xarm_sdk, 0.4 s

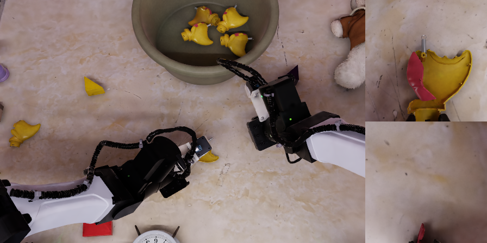R 336 -140 15, 43 19 -88, 42 -91 1, 17. L 250 35 34, 53 -43 -73, -80 -53 -26, 22. Camera -7 -1 850, 39 4 -92, 2 -100 -4
right.set_servo_cartesian([336.2, -140.0, 15.5, 179.5, -28.0, 25.3])
right.set_gripper_position(157)
left.set_servo_cartesian([250.2, 35.4, 34.2, -160.2, -38.8, -69.2])
left.set_gripper_position(194)

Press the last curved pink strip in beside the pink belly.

right.set_servo_cartesian([341.4, -136.9, 14.4, 180.1, -29.0, 24.3])
left.set_servo_cartesian([248.4, 39.0, 32.4, -160.4, -37.4, -69.0])
left.set_gripper_position(145)
